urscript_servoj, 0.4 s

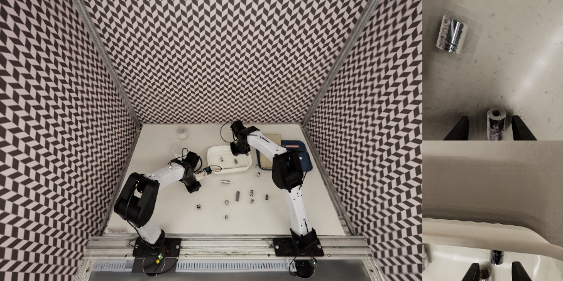R joints 26 134 116 -56 0 15, 469 -82 45, 23 10 -97, 19 -98 -6, 28. L joints -25 96 55 -39 6 35, 276 156 17, 9 -17 -98, -87 -49 0, 40. Camera -111 55 882, 63 1 -78, 0 -100 -2
servoj([0.4489, 2.3377, 2.0213, -0.9848, 0.0018, 0.2595]) # right
rq_move(175) # right
servoj([-0.4289, 1.6745, 0.9580, -0.6798, 0.1072, 0.6087]) # left
rq_move(142) # left

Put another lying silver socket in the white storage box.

servoj([0.4824, 2.2714, 2.1101, -1.2004, 0.0122, 0.3409]) # right
rq_move(170) # right
servoj([-0.4326, 1.6708, 0.9252, -0.6557, 0.1090, 0.6041]) # left
rq_move(206) # left
